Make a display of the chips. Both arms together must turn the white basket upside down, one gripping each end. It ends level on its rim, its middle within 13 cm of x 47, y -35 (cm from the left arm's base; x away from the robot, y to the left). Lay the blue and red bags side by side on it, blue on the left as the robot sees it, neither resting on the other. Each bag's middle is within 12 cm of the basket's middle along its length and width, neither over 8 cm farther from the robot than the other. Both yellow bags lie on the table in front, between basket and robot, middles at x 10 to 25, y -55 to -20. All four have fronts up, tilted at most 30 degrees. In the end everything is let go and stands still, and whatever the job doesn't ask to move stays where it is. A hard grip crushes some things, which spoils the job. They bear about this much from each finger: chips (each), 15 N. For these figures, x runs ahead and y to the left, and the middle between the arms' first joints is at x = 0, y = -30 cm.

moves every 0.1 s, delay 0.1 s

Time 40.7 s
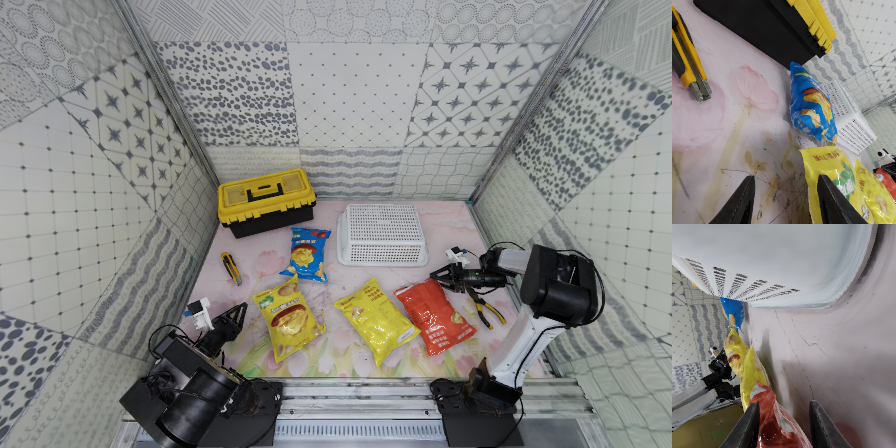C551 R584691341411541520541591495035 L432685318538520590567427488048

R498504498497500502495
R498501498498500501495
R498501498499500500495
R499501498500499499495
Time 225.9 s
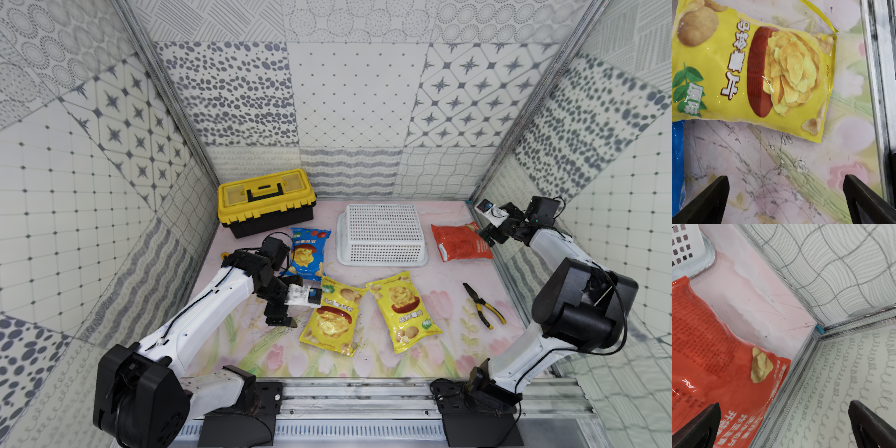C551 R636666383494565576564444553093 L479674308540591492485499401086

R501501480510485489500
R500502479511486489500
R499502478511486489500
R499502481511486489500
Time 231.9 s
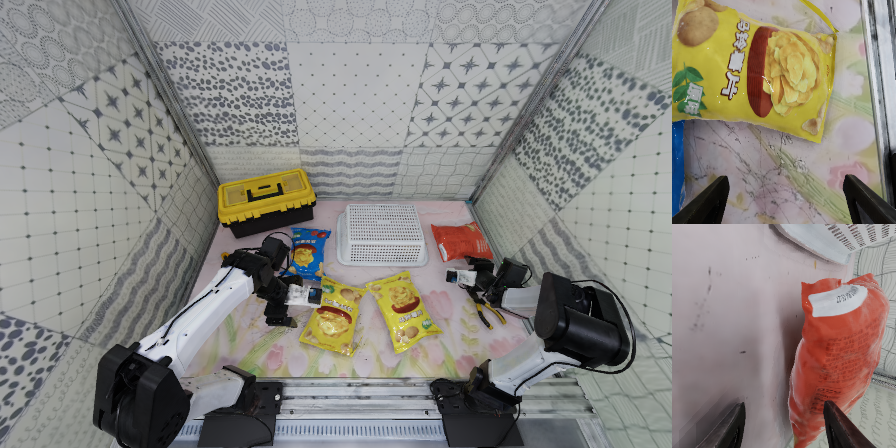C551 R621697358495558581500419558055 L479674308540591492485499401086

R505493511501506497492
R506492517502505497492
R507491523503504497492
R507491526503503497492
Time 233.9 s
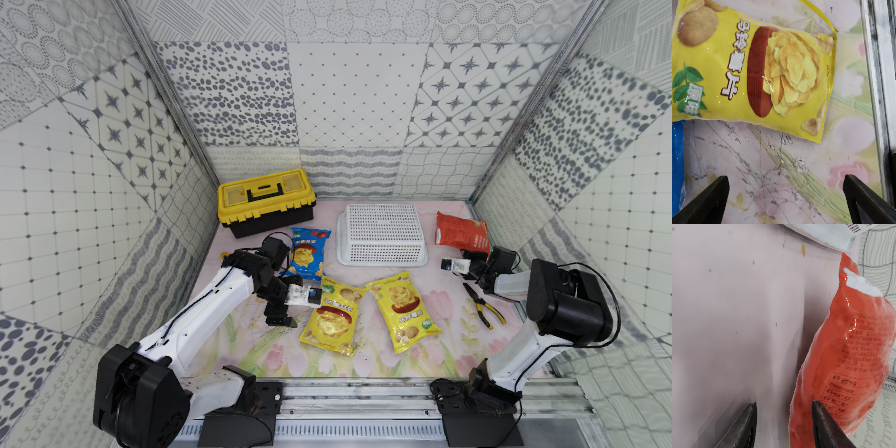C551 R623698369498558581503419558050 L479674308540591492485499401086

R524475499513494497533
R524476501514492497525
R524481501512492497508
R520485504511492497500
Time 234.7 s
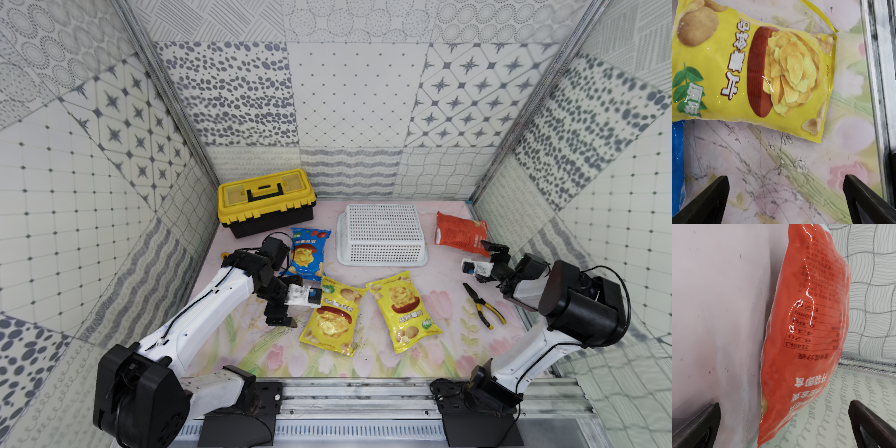C551 R636692367489544589502410544093 L479674308540591492485499401086

R511486509509495495500
R510487509508495495500
R513487509508496495500
R514487509508496495500
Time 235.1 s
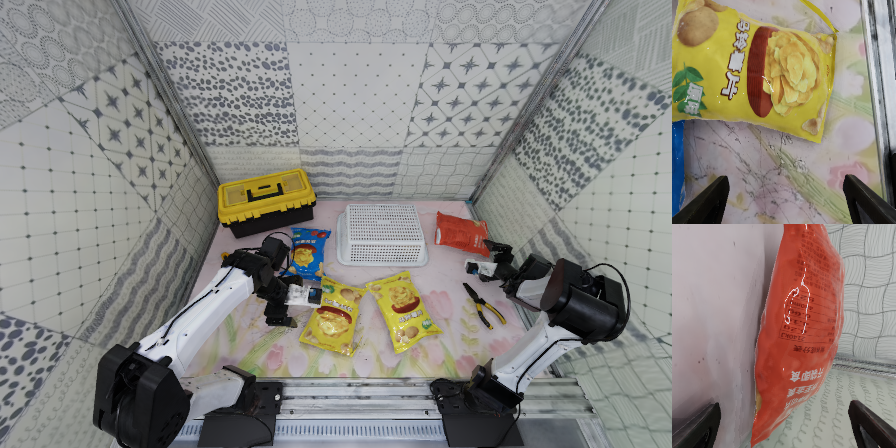C551 R638692369486540591501408540093 L479674308540591492485499401086

R513488510508496496500
R512488510508496496500
R510489508507497496500
R508489506505498495500
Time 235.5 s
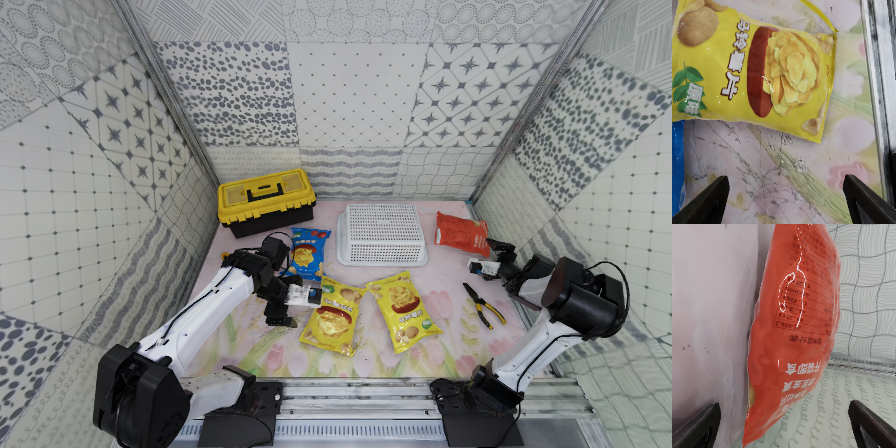C551 R641692370483536592500407537093 L479674308540591492485499401086

R506489505505499495500
R506489505504499495500
R506489505504499496500
R506489505504499496500
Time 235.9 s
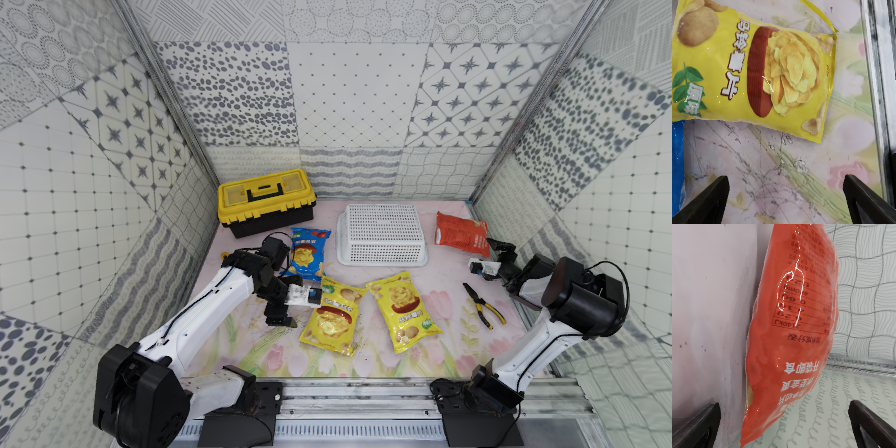C551 R641691370483536592499407536093 L479674308540591492485499401086

R506491504504500496500
R505494502503500497500
R502497501
hold
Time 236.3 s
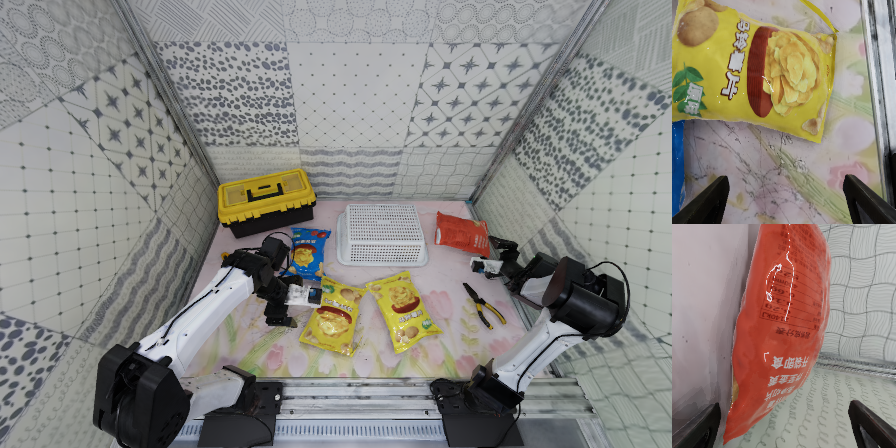C551 R642689371483533593496406533093 L479674308540591492485499401086

hold
hold
hold
hold
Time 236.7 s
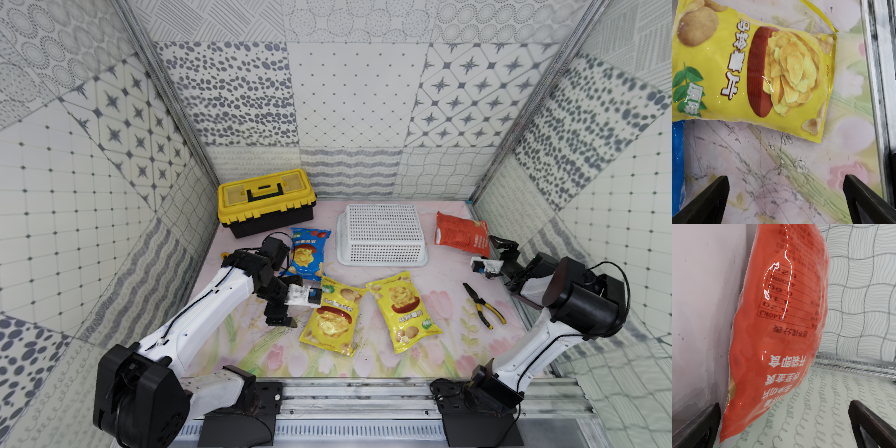C551 R642689372483533593495405532093 L479674308540591492485499401086

R500501508
R501501515
R502501522
R501502524
R500503526498501502500
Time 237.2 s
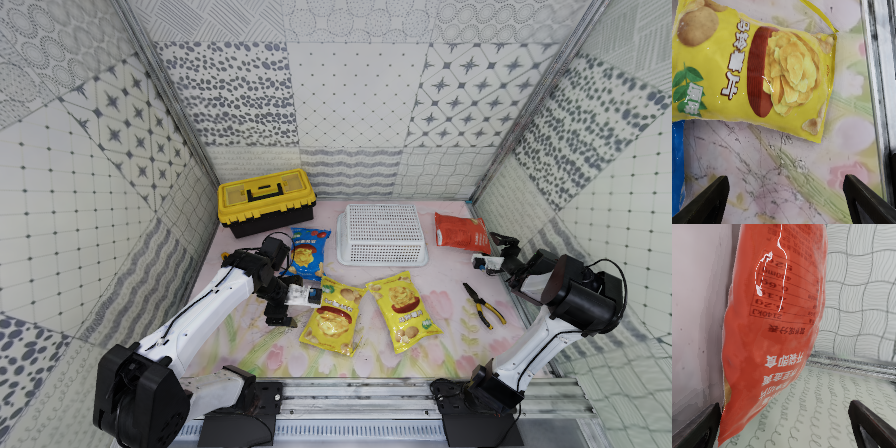C551 R644688376483531594493405530093 L479674308540591492485499401086

R500505526497501503500
R502506525497501504500
R502507524496501504500
R501507520496501504500
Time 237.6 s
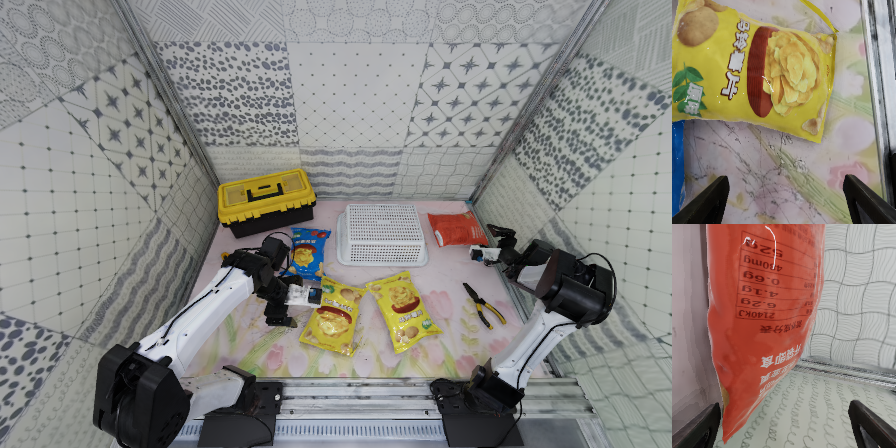C551 R645687385482530594492405529093 L479674308540591492485499401086

R500507518496501504500
R499507513497501504500
R499508510497501504500
R497503505501500505500
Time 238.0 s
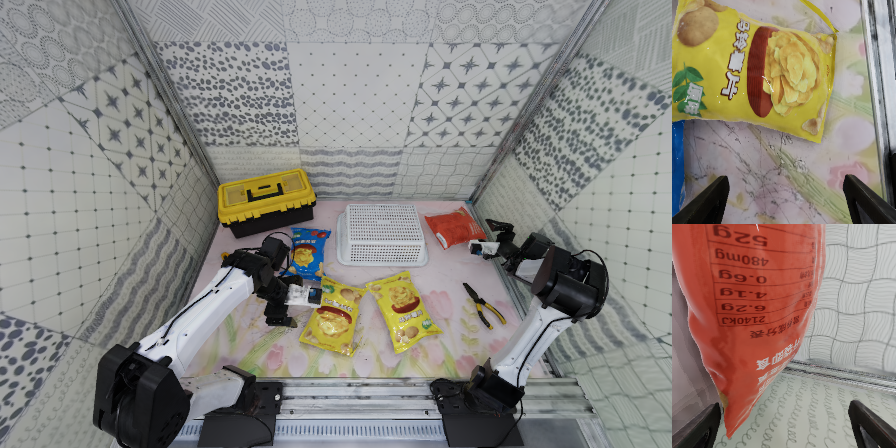C551 R646687390481530594492404528093 L479674308540591492485499401086

R494497502505499506500
R491488501511497506500
R488481499515495507500
R484481499514493506500
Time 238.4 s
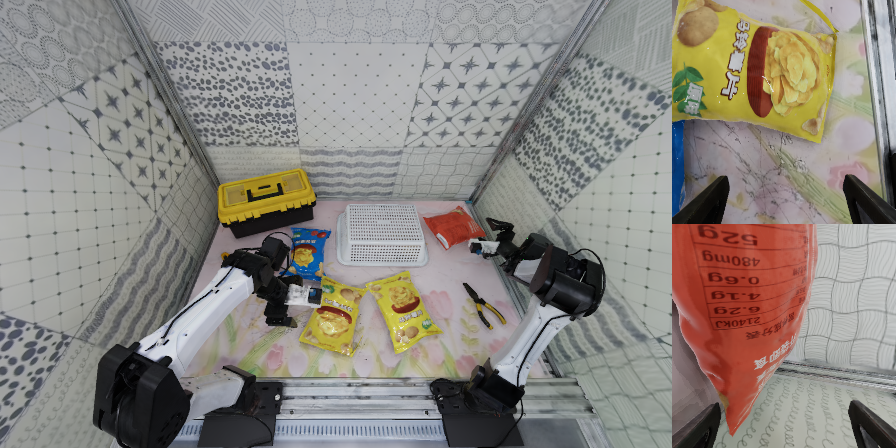C551 R646686392479523595494403522093 L479674308540591492485499401086

R482481499512491505500
R480480501509490502500
R478480503508489501500
R482487503505491501500
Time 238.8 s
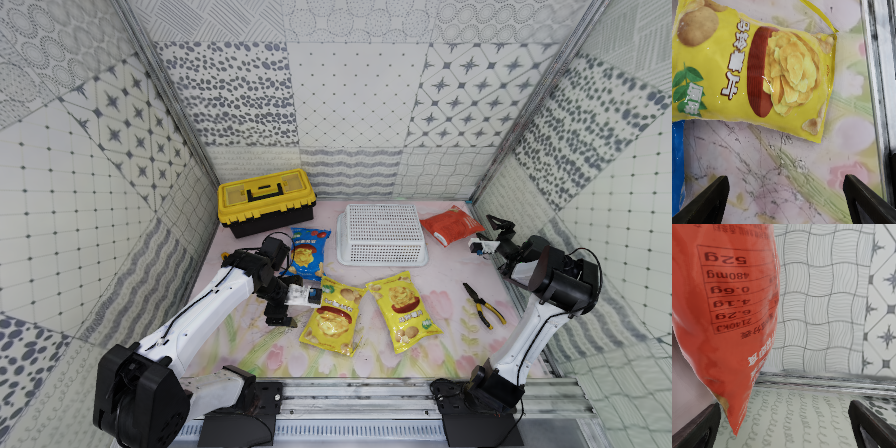C551 R642680392470510595495401509093 L479674308540591492485499401086

R486491504503494501500
R491497502500497502500
R494501501499499503500
R495501502499499503500
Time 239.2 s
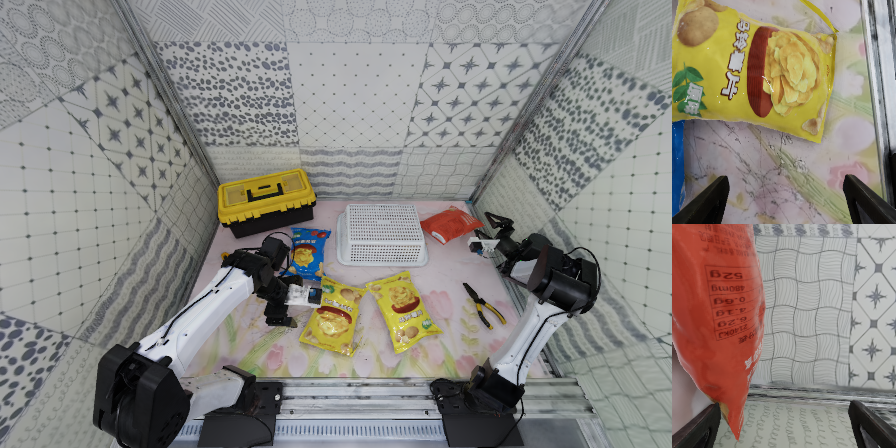C551 R640677392466507594493400505093 L479674308540591492485499401086

R496501502
R496502502
R498501501
hold
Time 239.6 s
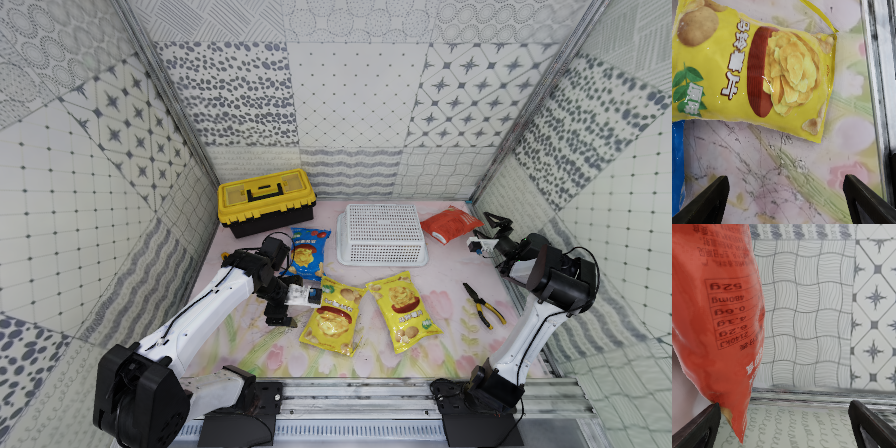C551 R638678393465507593495400506093 L479674308540591492485499401086

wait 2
R501504500498502500500
R501508499496503501500
R502511499494504501500
R502515498492504501500
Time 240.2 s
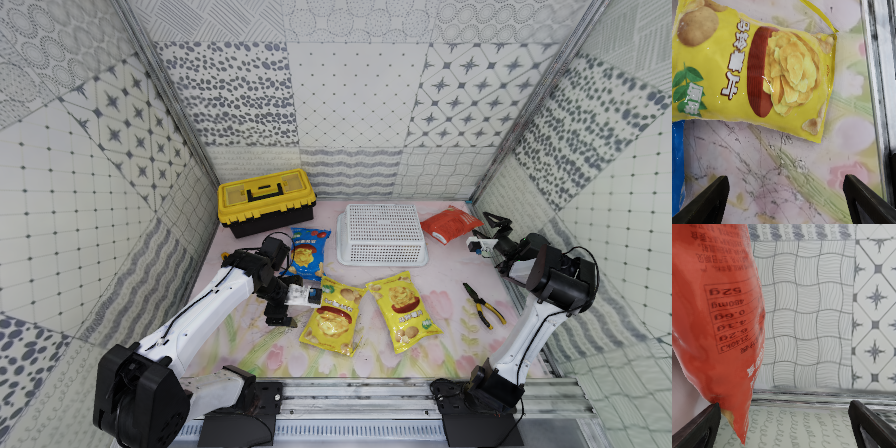C551 R638678393465507593496400507093 L479674308540591492485499401086

R502516497492505500500
R502515496492505499500
R502513495492505498500
R502510494493504497500
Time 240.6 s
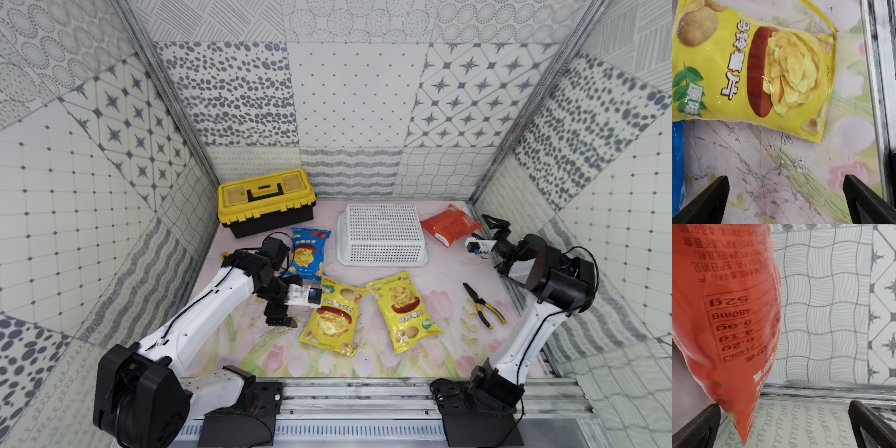C551 R639683393469514594499401515093 L479674308540591492485499401086

R502507493494504496500
R502503491494504496500
R503498490495504496500
R504494489495505495500
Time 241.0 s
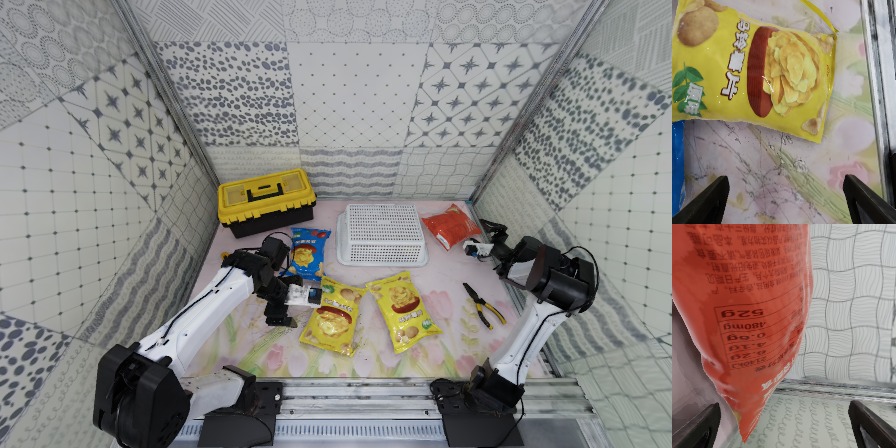C551 R640688391471521594499402521093 L479674308540591492485499401086

R506490485496505495500
R507490482496505495500
R508489479495505495500
R508488478495504495500
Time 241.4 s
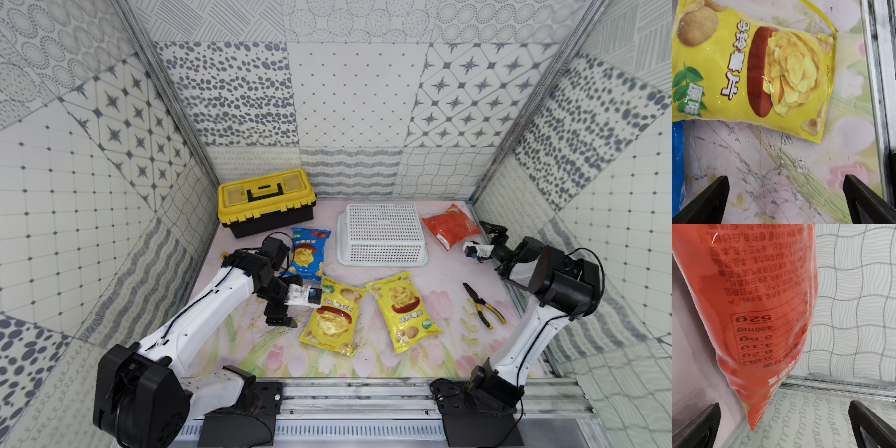C551 R639688388474526593498403526093 L479674308540591492485499401086

R507483478494504498500
R504479480493504501500
R499472482490505508500
R496468482488506513500
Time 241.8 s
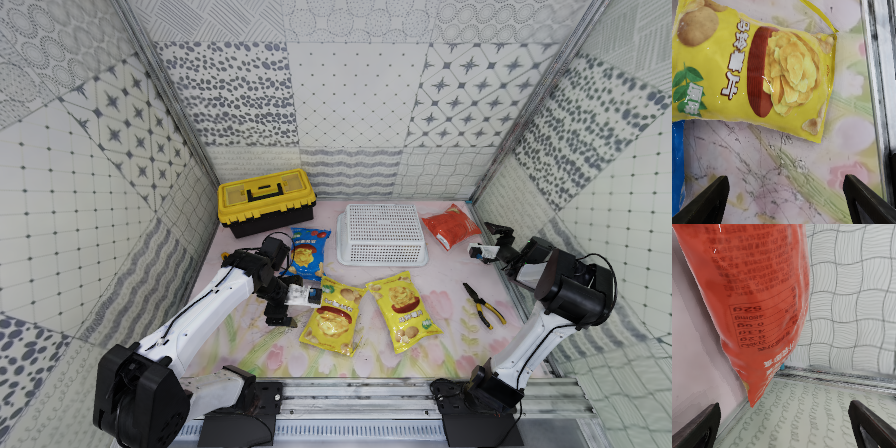C551 R640684384477530592499405531093 L479674308540591492485499401086

R494468483485509518500
R492470485483510521500
R492478490483509520500
R494483495485508517500
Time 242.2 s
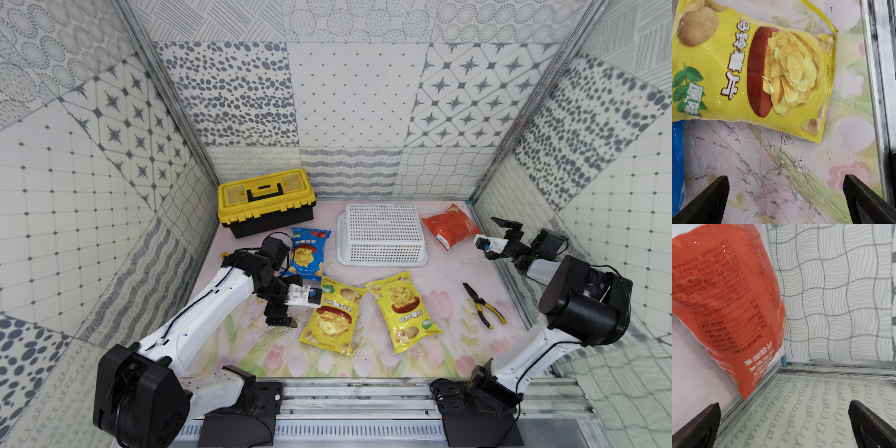C551 R639673380479538590517411542093 L479674308540591492485499401086

R492488497486507515500
R490489497487506514500
R490486500487506513500
R489481503488506512500
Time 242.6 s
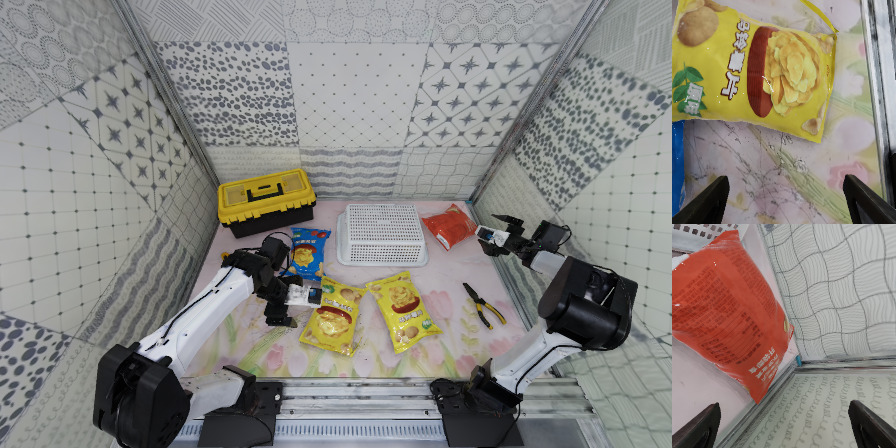C551 R637672381477545586531419551093 L479674308540591492485499401086

R488479505489506512500
R487481505488506512500
R488486504487506512495
R488489505486507512495
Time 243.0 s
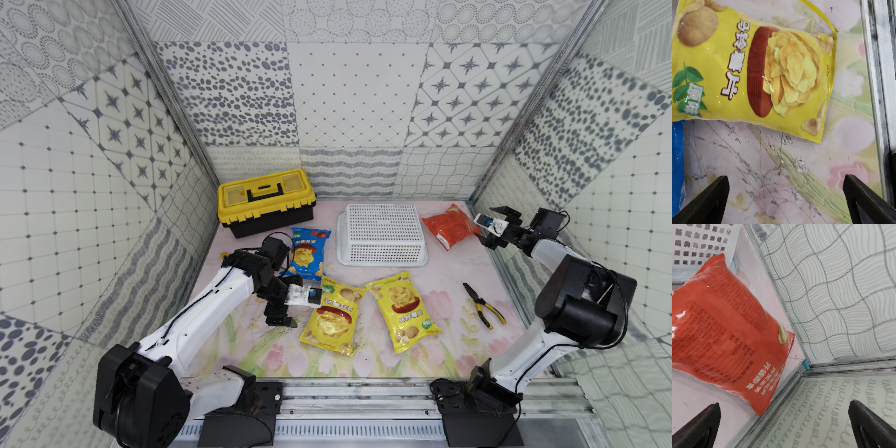C551 R634667385476551583541428556093 L479674308540591492485499401086

R488494506485507513495
R487500506484507513500
R488507505484507513500
R488510504484508513500
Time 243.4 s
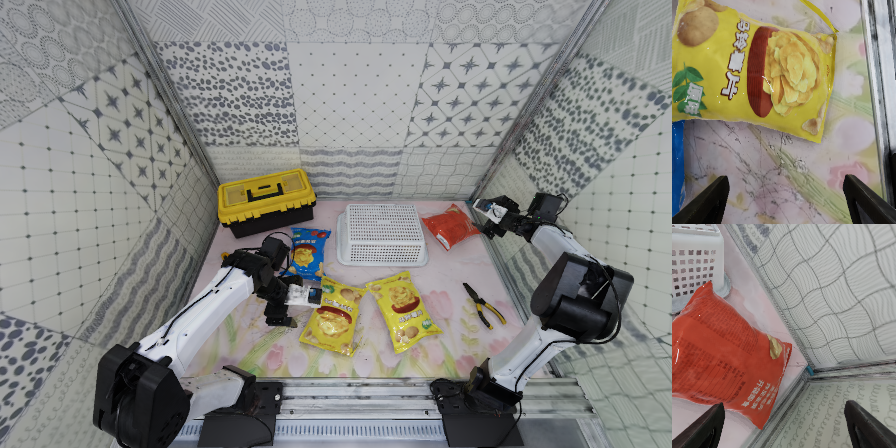C551 R630662390475555579551438560087 L479674308540591492485499401086

R488509504484508513500
R489507505485508512500
R489506506486508511495
R489507506486509511495
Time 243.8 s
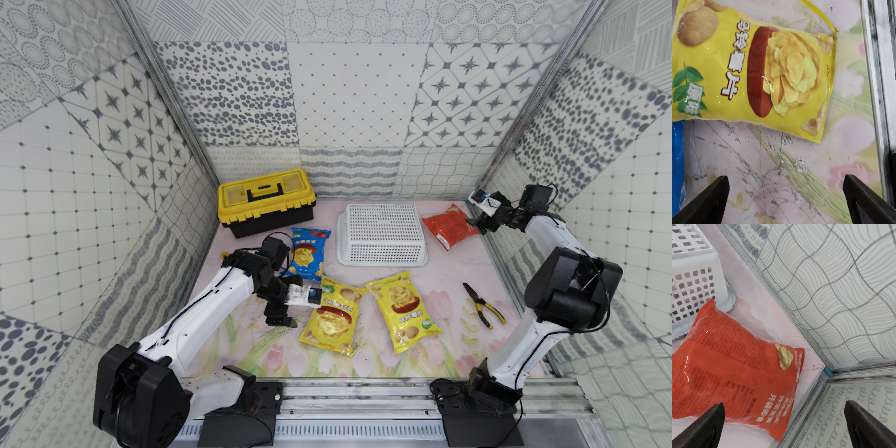C551 R626663394473561574561451563086 L479674308540591492485499401086

R488508507486509511495
R488509508486509511500
R485510513483511513495
R482511518481514515495
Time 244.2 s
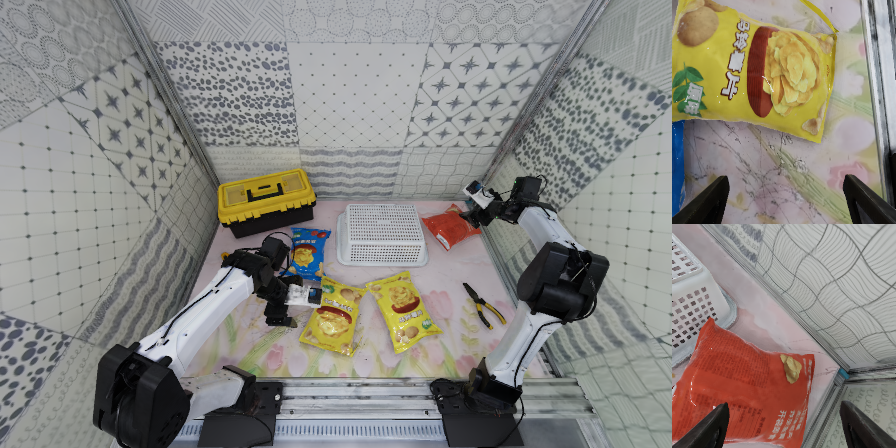C551 R622663399472566570570464562080 L479674308540591492485499401086

R479514521480515516495
R478518518480516516500
R482522514481514514500
R488523510483513512500
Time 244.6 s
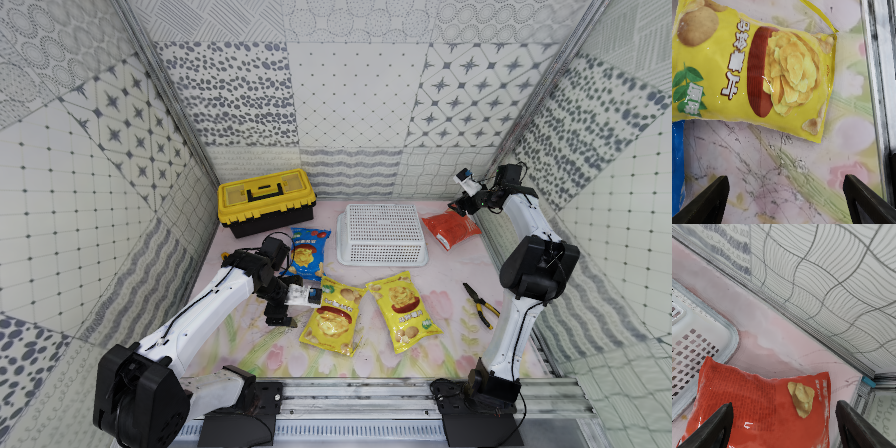C551 R615666411470571564582484556075 L479674308540591492485499401086

R492520506486511509500
R495519502488509507500
R496515500491506505500
R496513500493504504500
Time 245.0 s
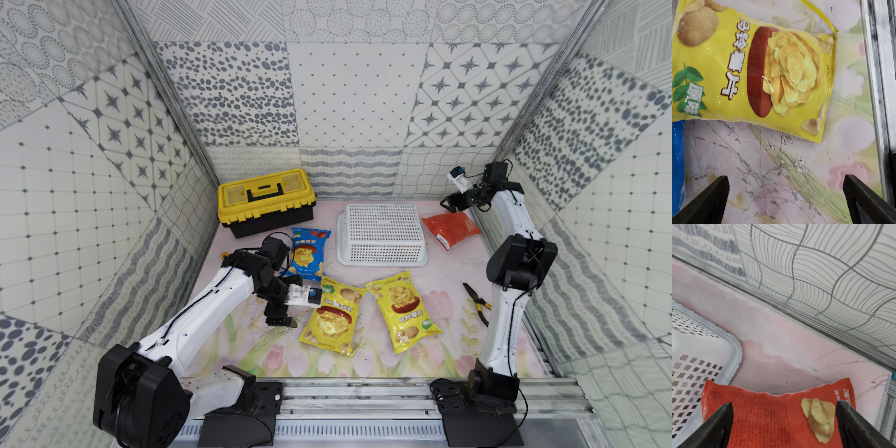C551 R613671414470574560587495549075 L479674308540591492485499401086

R497511500494503503500
R497510500495503502500
R497510500495502502500
R496510500495502502500
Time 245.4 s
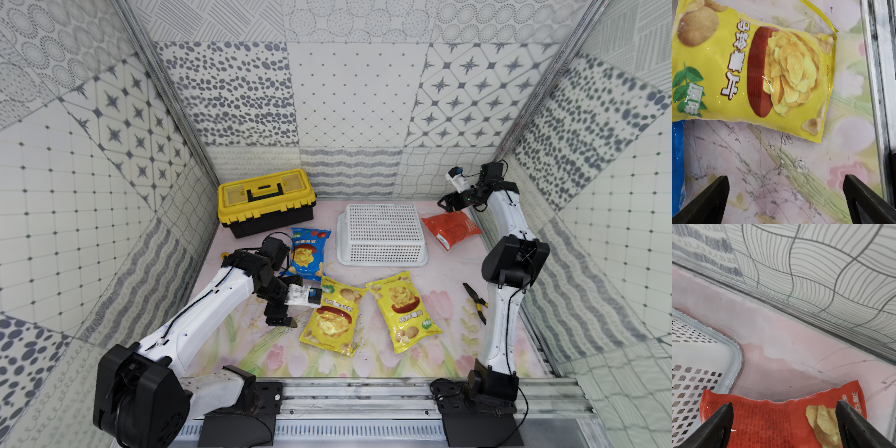C551 R612674416470575558589500546075 L479674308540591492485499401086

R497509500496501501500
R498508497496501501500
R499506495496500500500
R500503496
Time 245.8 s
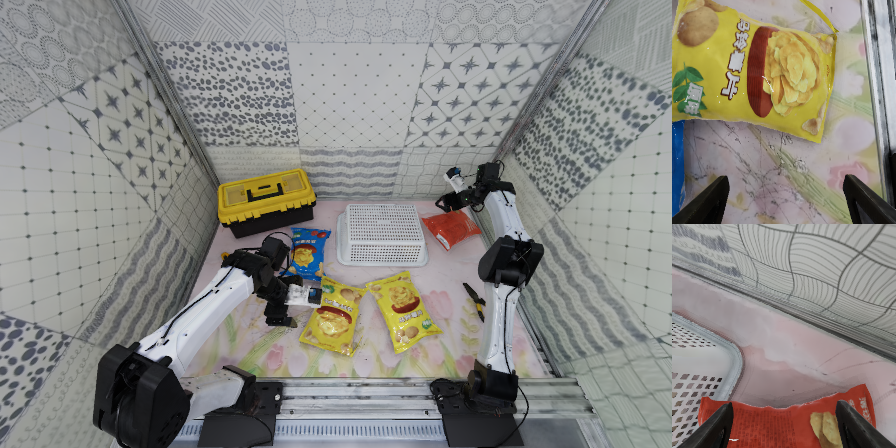C551 R611676417470576557589502545075 L479674308540591492485499401086

R500503496
R499504495
R499504496
R499503497
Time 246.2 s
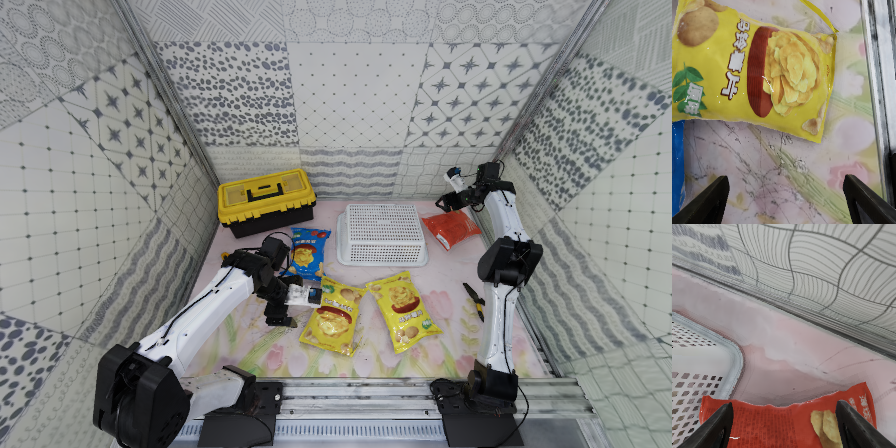C551 R611676417470577557589502545075 L479674308540591492485499401086

R499502498
hold
hold
hold
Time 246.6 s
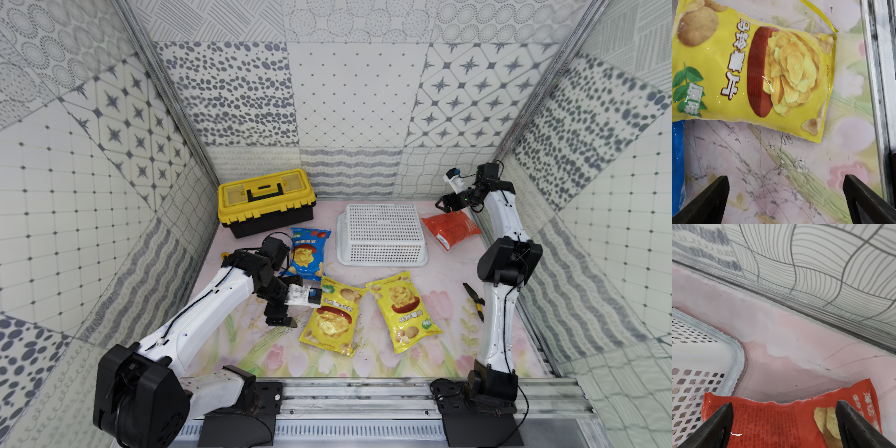C551 R611676416470578555589503545075 L479674308540591492485499401086

R504508501
R508517502
R507522502
R506521503
R504515505502500499500
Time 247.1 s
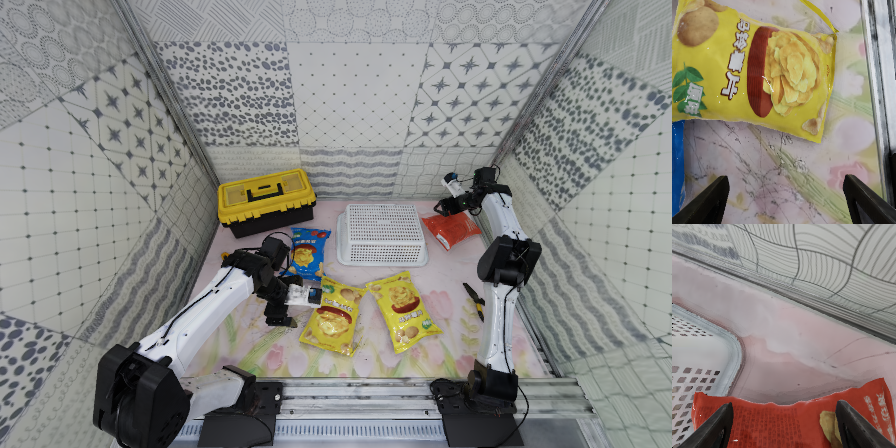C551 R610685415469580552589505545075 L479674308540591492485499401086

R505505507503500499500
R506499507504500498500
R506502505502501498500
R507503502501501498500
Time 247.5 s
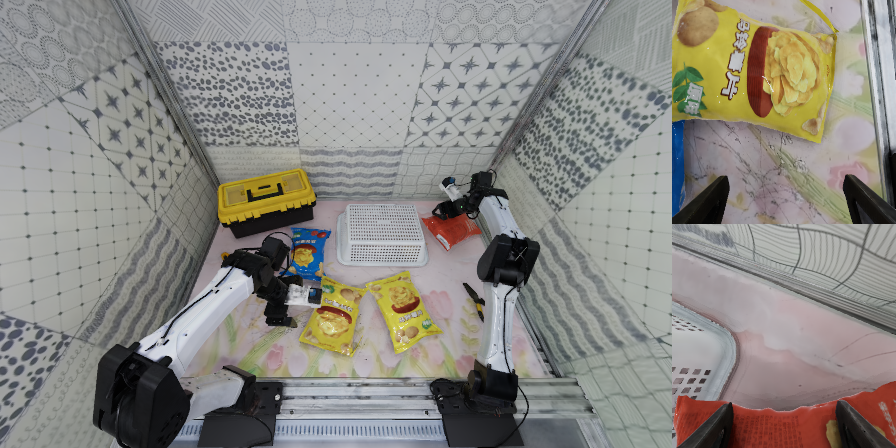C551 R611687415469580552589505545075 L479674308540591492485499401086

R508504499499501498500
R509504495497500497500
R510504490496500497500
R511503487495500497500
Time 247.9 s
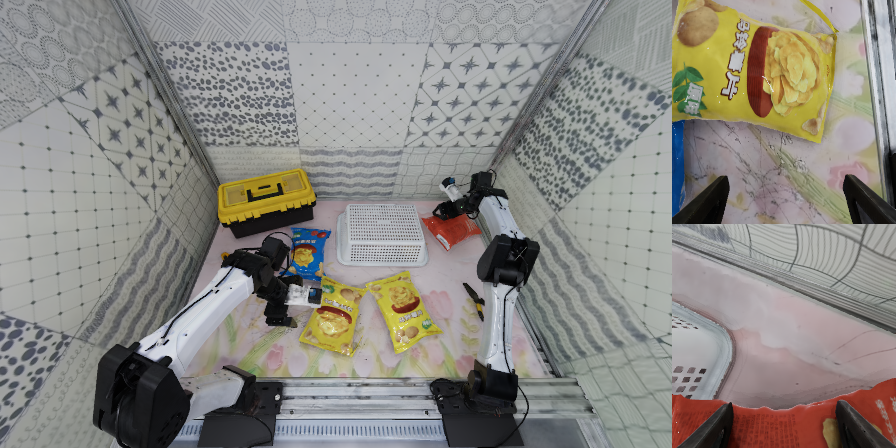C551 R611687415471581551589503545075 L479674308540591492485499401086

R512503484494501497500
R512502481493501497500
R513501478492502496500
R515498477492503496500
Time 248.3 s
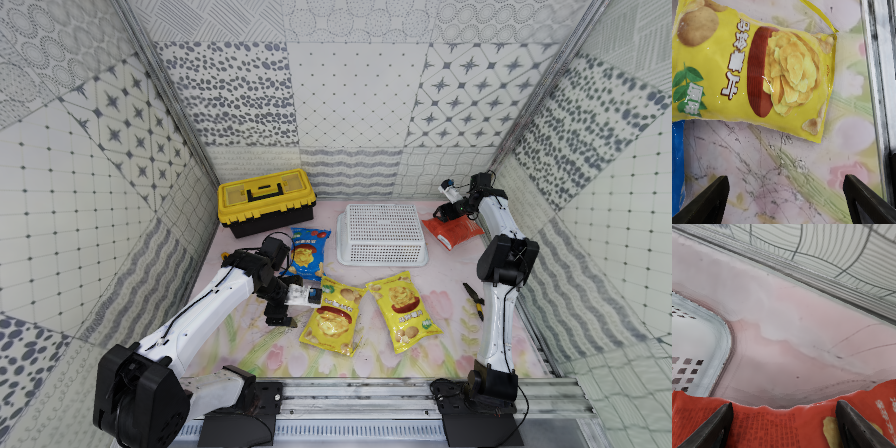C551 R612690412472584547589503546075 L479674308540591492485499401086

R516492478493504496500
R515484483496504497500
R514478486498503497500
R514478487498503497500
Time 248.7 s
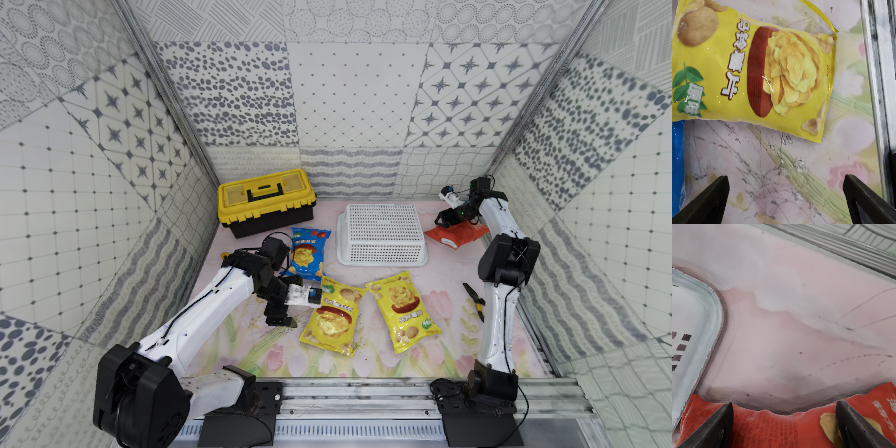C551 R615694408475588541590505544075 L479674308540591492485499401086

R513479487498503497500
R512479488498503497500
R511478491500503498500
R509477493501503498500
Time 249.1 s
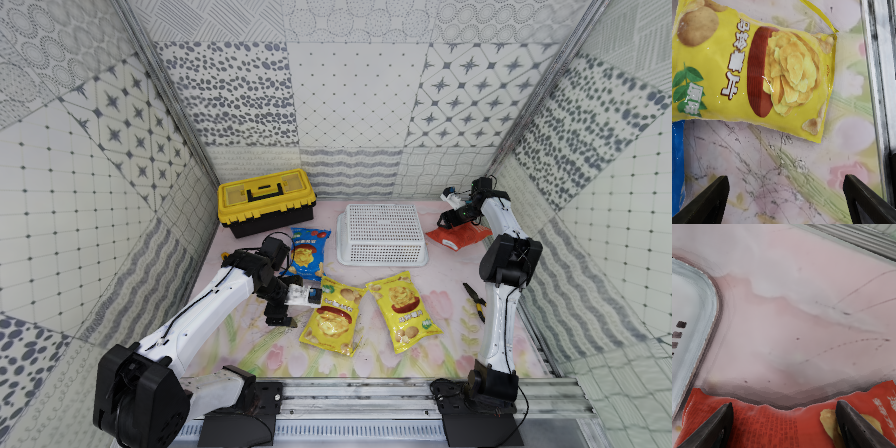C551 R616694405477590538590505543075 L479674308540591492485499401086

R509477495502502498500
R508478495502502499500
R507478495
R507478496
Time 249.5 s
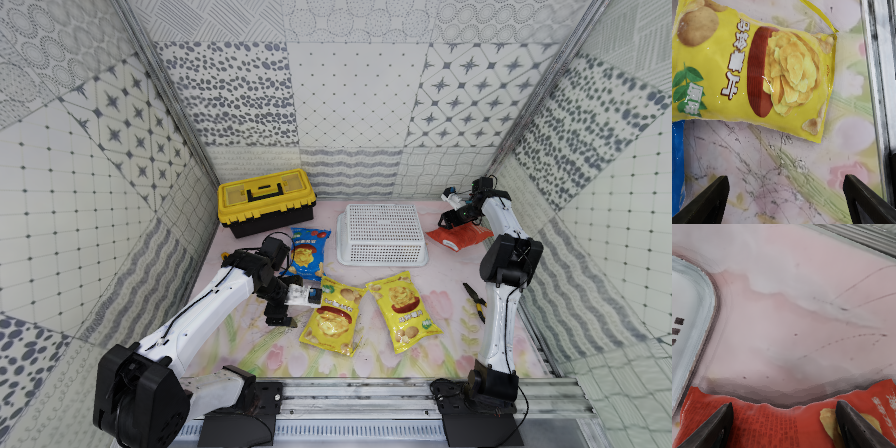C551 R617694405478590537591504542075 L479674308540591492485499401086

R506480497
R503486499
R500495500
R498501500
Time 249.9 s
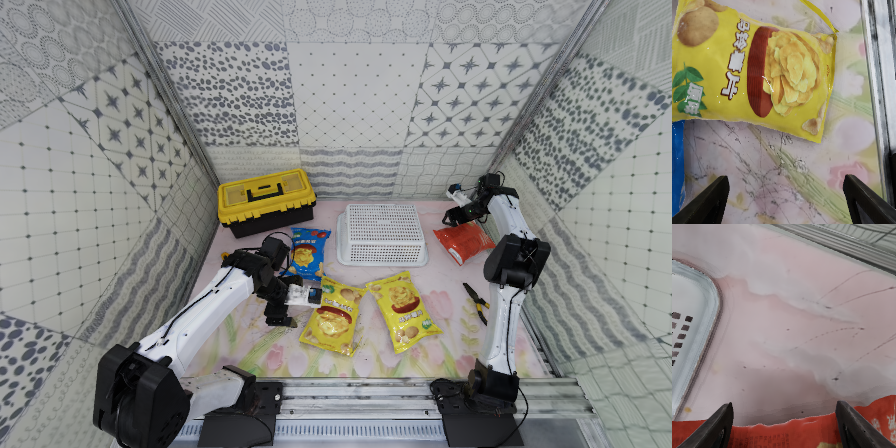C551 R619688404480590540591503541075 L479674308540591492485499401086

R498504500
R499504501
R499503501
R500503501
R500503501
R500503501
R500503501
R500502501
R500502501
R504502499498503499500
R509501498496506498500
R512501496495510498500
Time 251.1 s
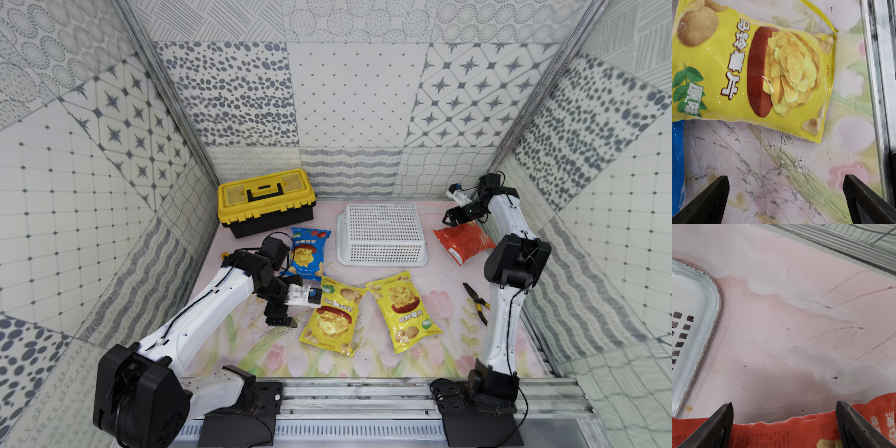C551 R619687403480590539592503540075 L479674308540591493485499401086

R514503495493513498500
R514510491491516499500
R515511491490518499500
R517512490490520499500
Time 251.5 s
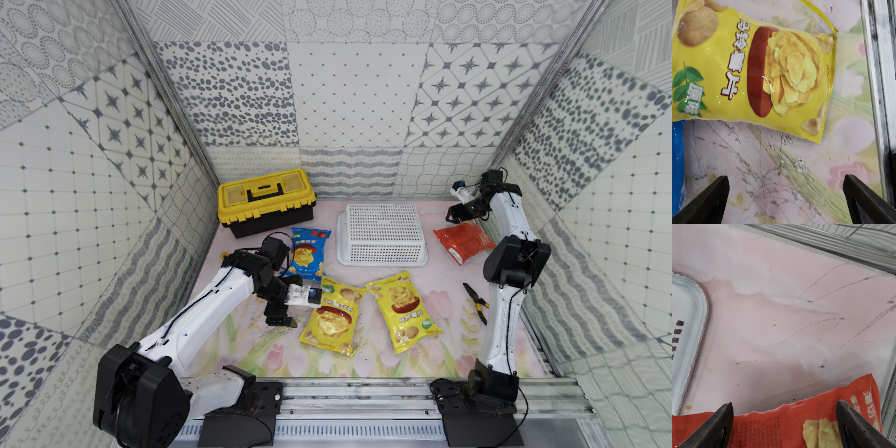C551 R622685403487592538596501529075 L479674308540591493485499401086

R519511490490522499500
R519512489489523500500
R519513489490523500500
R517514488490521501500
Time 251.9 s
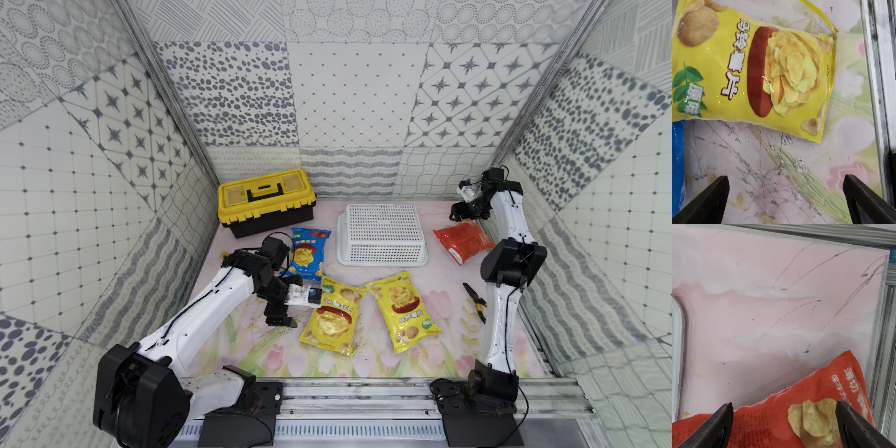C551 R627684403495593536599501513075 L479674308540591493485499401086

R511516485490515501500
R510514488492514501500
R510513489493515501500
R511512491493516501500
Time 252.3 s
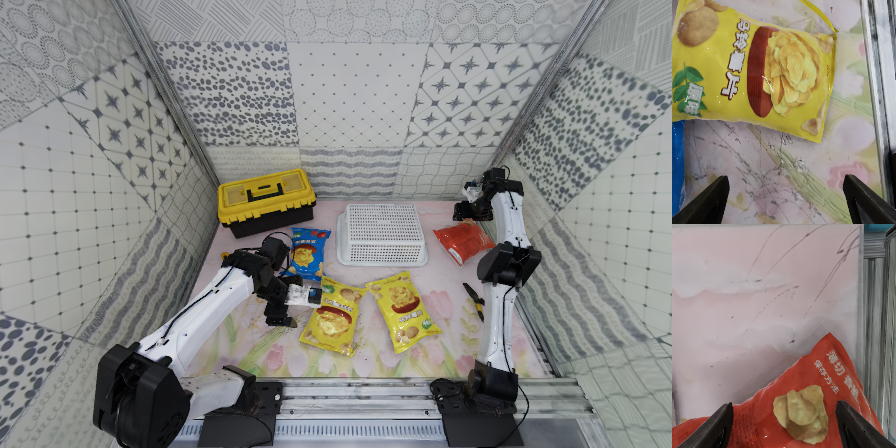C551 R629685401499595532600501498075 L479674308540591493485499401086

R512511492494516501500
R510511494495512500500
R508511495495508500500
R506511497496505500500
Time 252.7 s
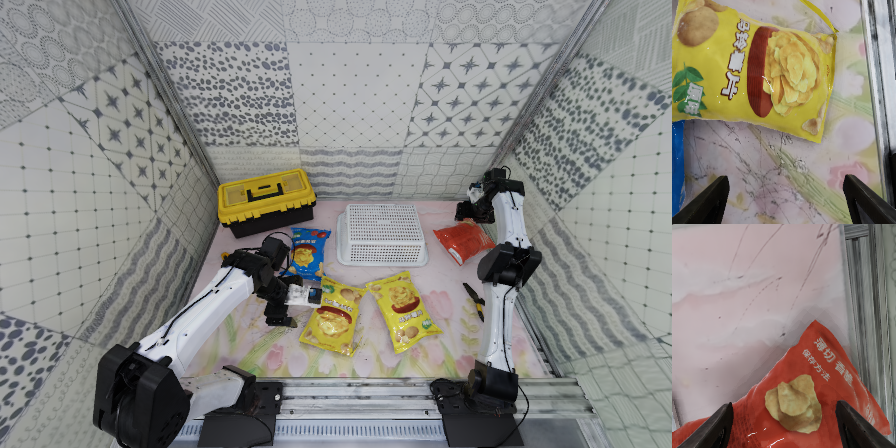C551 R631685399502595530599502486075 L479674308540591493485499401086

R505511497496504500500
R504510498496503500500
R504510498496502500500
R503506498
